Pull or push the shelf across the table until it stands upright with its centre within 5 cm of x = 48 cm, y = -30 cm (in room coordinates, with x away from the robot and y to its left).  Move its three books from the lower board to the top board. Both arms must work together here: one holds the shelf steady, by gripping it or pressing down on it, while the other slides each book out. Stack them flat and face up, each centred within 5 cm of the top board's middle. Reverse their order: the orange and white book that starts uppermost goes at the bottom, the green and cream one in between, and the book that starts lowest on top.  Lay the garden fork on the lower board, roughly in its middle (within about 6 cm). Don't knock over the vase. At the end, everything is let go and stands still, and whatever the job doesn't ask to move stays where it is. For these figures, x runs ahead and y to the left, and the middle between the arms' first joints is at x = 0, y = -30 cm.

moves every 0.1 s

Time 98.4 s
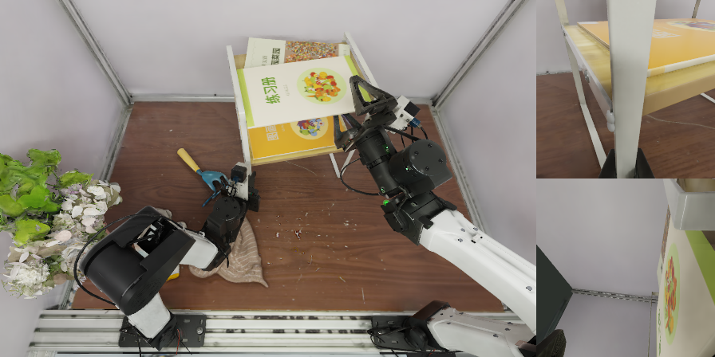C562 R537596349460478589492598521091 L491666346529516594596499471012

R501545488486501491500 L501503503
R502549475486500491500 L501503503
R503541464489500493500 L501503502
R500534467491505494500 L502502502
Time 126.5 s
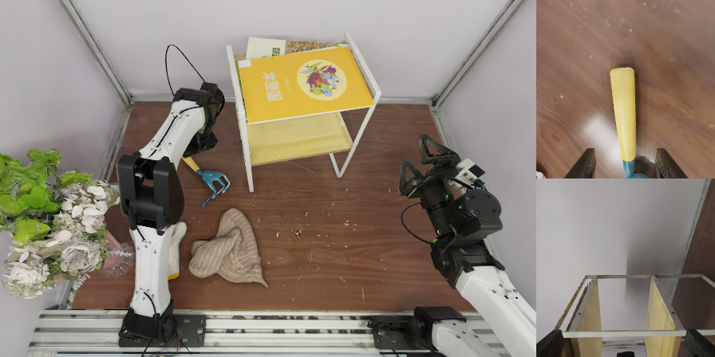C562 R584629339488502599504600498092 L442677369462592507577527557046

R500482493508501503500 L495509482492489499500
R501481493508501503500 L497508484494490499500
R501481493508501503500 L498507487496490499500
R500481493508500503500 L498508488496490499500
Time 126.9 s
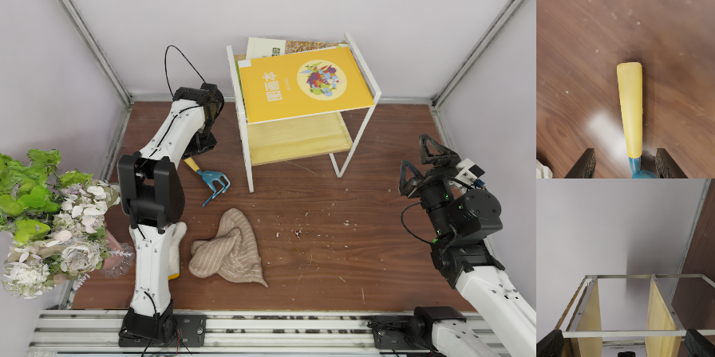C562 R584629339488502599504600498092 L442677367461592504576529557046

R501482493508500503500 L498508489497490499500
R501482493508501503500 L498508489497490499500
R500481493508501503500 L498508489497491499500
R500481493508500503500 L498508489497491499500
R500482493508500503500 L498508489497491499500
R500482493508500503500 L498508489497491499500
R500481493508501503500 L498508489497491499500
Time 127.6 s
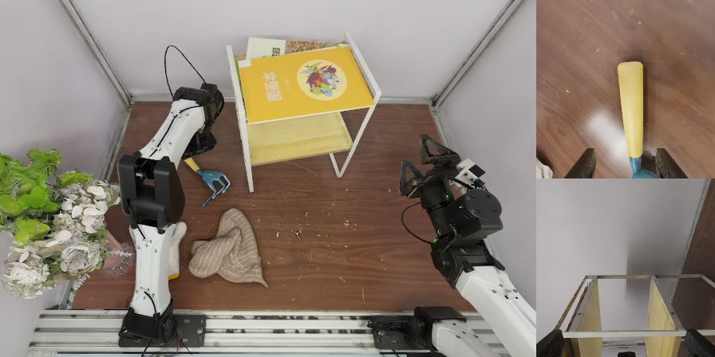C562 R584629339488502599504600498092 L442677367461592504576529558046

R500481493508501503500 L498508489497491499500
R500481493508501503500 L498508490497491499500
R500482493508500503500 L498507492497493499500
R500482493508500503500 L499506494498495499500
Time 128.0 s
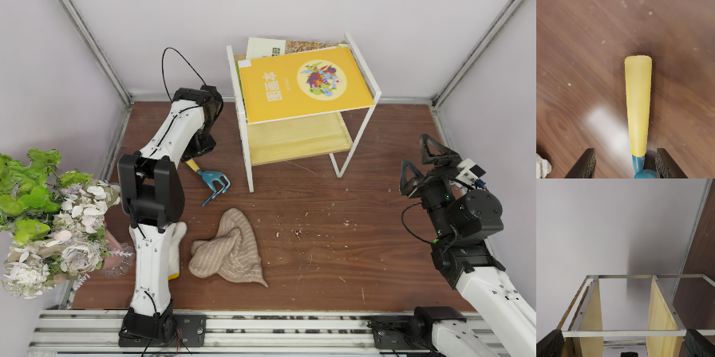C562 R584628338488501599504600499092 L441679365462593500573530561046

R500483494508500503500 L500503496499496500500
R500487495506500503500 L500502498
R500488495506500503500 L500501498
R500488495506500503500 L500501498
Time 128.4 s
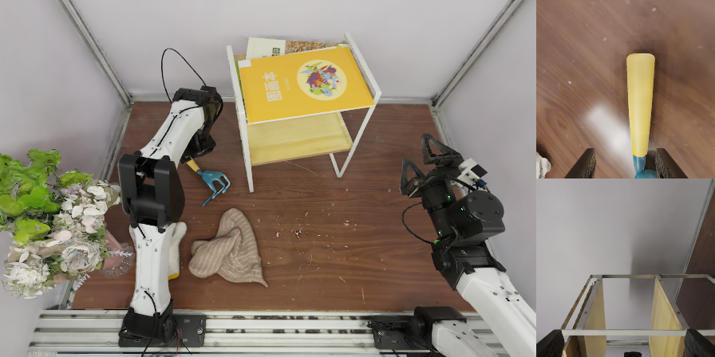C562 R584627338488500599503600501092 L441679365462593499573530562046

R500488495506501503500 L500501499
R500488496505501502500
R500488496505500502500
R500488496505500502500
R500488495506500502500
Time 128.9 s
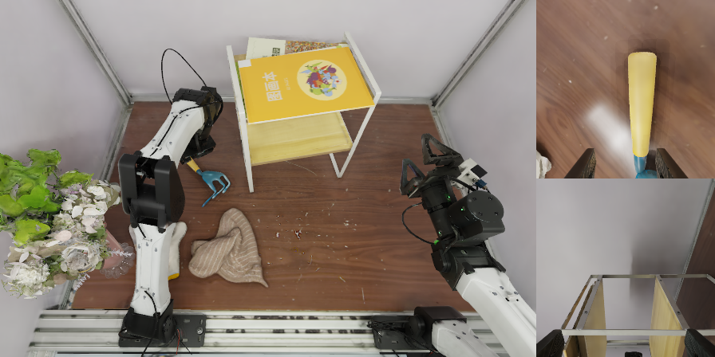C562 R584628338488500599503600501092 L441679364462592498572531562046

R500488496506501502500
R500488496505501502500
R500488496505500502500
R500489496505500502500
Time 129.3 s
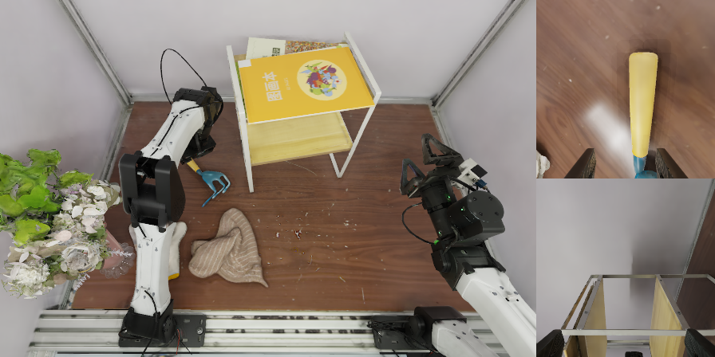C562 R584627338488499599503600501092 L441679364462592498571531563046

R500489496505500502500
R500489496505500502500
R500488496505501502500 L503508501
R500488496505501502500 L505514503
R500489496505500502500 L505515503
R500489496505500502500 L504518502
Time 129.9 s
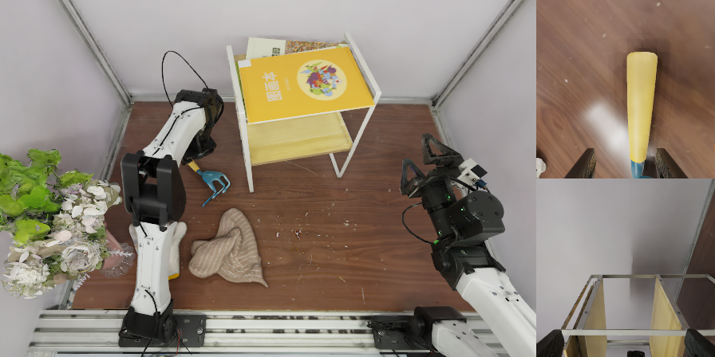C562 R584627338488499599503600501092 L441682364462592497571531563046

R500488495505500502500 L502517501
R500489496505500502500 L501517500
R500489496505501502500 L501514501
R500489496505501502500 L501512502
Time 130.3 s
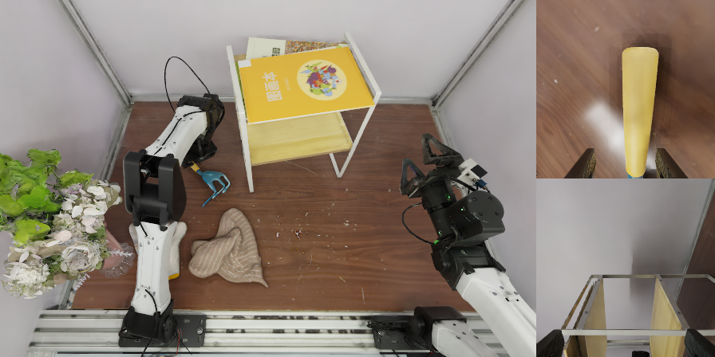C562 R584627338488499599503600501092 L441686364462592496571532563046

R500489496505500502500 L501511501
R500489496505500502500 L501511500
R500489496505500502500 L501510500
R500489496505500502500 L501506502
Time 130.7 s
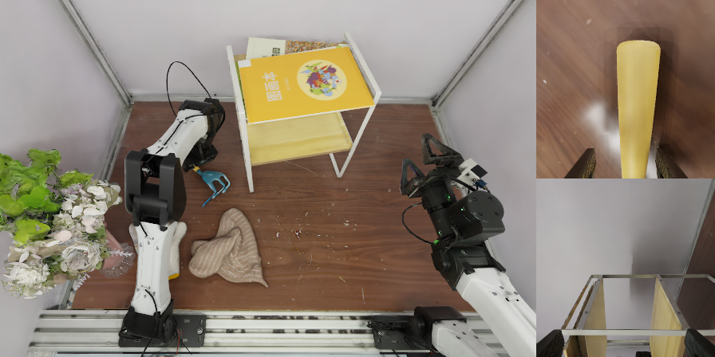C562 R584627338488499599503600501092 L441689363462592496571532563046

R500489496505501502500 L502502503
R500489496505501502500 L502502503
R500489496505500502500 L502502503
R500489496505500502500 L502502502
R500489496505500502500 L502502502
R500489496505500502500 L502502503
R500489496505501502500 L502502503
R500489496505501502500 L502502503
R500489496505500502500 L502502503
R500489496505500502500 L502502503
R500489496505500502500 L502502502
R500489496505500502500 L502502502
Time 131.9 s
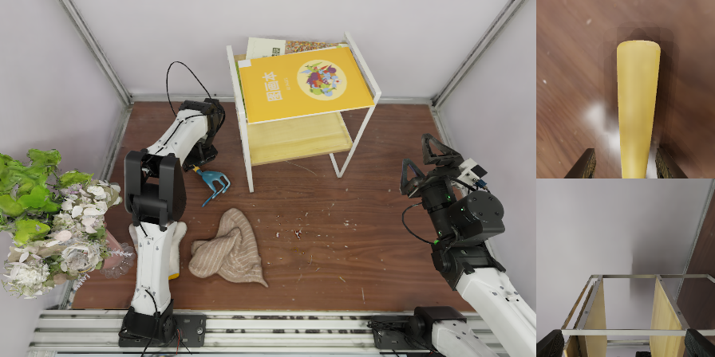C562 R584627338488499599503600501092 L441689363462592496571532563046

R500489496505501502500 L502502502
R500489496505501502500 L501502503
R500489496505500502500 L501502502
R500489496505500502500 L502502502
R500489496505500502500 L502502502
R500489496505500502500 L502502503
R500489496505501502500 L501502502
R500489496505501502500 L502502503
R500489496505500502500 L502502502
R500489496505500502500 L502502503
R500489496505500502500 L501502503
R500489496505500502500 L501502503
R500489496505501502500 L502502502502501499460
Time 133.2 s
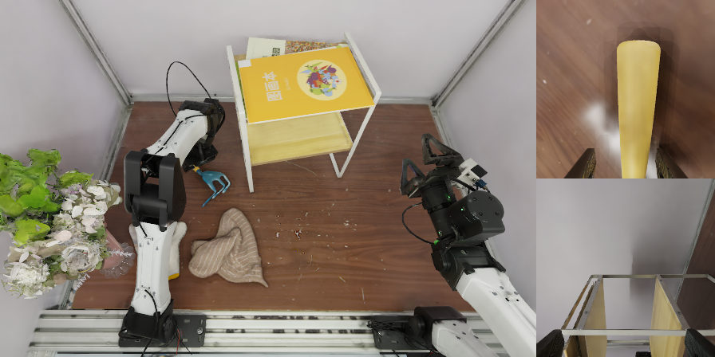C562 R584627338488499599503600501092 L441690363462592496571532563037

R500489496505501502500 L502502502502501499460
R500489496505500502500 L502501501501501499474
R500489496505500502500 L502500501501501499482
R500489496505500502500 L502500501501501499482
